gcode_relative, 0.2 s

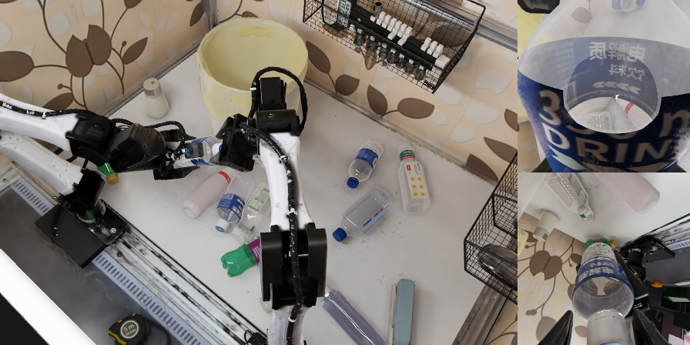R 222 53 273, -15 71 -68, -84 -46 -30, 50. L 210 132 203, 81 -21 -55, -55 -61 -58, 59. Camera -203 -398 1065, 45 36 -82, 63 -77 0

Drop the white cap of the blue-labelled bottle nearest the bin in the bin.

T1 G91 G1 X-0.2 Y-0.6 Z0.6 A0.0 B0.0 C0.0 S50.0
T2 G91 G1 X-0.1 Y-0.2 Z-0.3 A0.0 B0.0 C0.0 S18.6
